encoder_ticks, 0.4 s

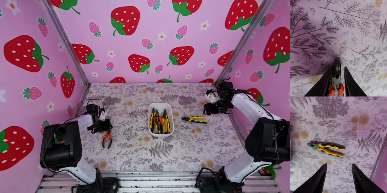R joints -8 101 80 -56 -5 -18, 377 -347 121, 26 5 -97, 16 -99 -1, 64. L joints 10 98 49 -28 18 0, 322 308 19, 25 -27 -93, 10 -95 30, 30. Camera -49 63 797, 64 0 -77, -1 -100 -1
1957,3195,2953,1412,1995,1847,64,2161,3161,2610,1735,2252,2045,30

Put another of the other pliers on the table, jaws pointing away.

1957,3195,2953,1412,1995,1847,64,2175,3113,2658,1623,2253,2063,36
